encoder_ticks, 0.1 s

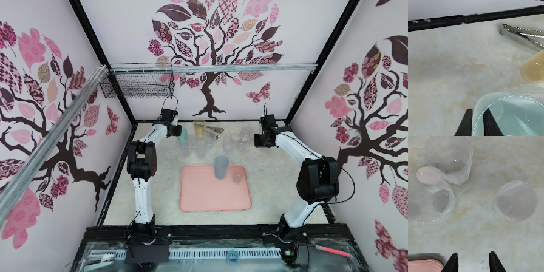R joints 8 100 79 -41 6 8, 429 -261 152, 49 -3 -87, -4 -100 1, 32. L joints -8 127 103 -28 6 1, 566 223 105, 58 -17 -80, -19 -98 7, 12. Camera -138 47 896, 64 0 -77, -1 -100 -1
2144,3183,2949,1587,2114,2144,32,1960,3495,3215,1724,2120,2061,12

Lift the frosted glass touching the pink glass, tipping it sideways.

2079,3323,3106,1581,2121,2071,35,1960,3486,3265,1645,2121,2060,6
